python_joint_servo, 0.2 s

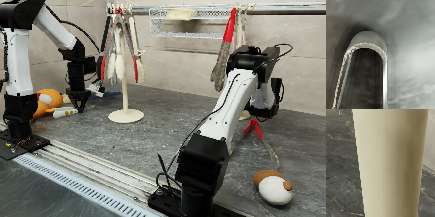R joints -3 147 93 45 -66 -8, 585 -189 72, 47 88 -7, 88 -47 -1, 45. L joints 7 96 54 -49 -1 24, 265 341 13, -2 1 -100, -29 -96 0, 4. Camera -374 -458 372, 80 49 -34, 53 -85 0
right.servo_j([-0.058, 2.564, 1.630, 0.780, -1.146, -0.133])
right.gripper.move(0.045)
left.servo_j([0.131, 1.676, 0.942, -0.863, -0.010, 0.421])
left.gripper.move(0.004)

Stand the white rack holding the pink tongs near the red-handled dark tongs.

right.servo_j([-0.058, 2.562, 1.629, 0.770, -1.123, -0.127])
right.gripper.move(0.044)
left.servo_j([0.128, 1.677, 0.925, -0.841, -0.010, 0.421])
left.gripper.move(0.000)
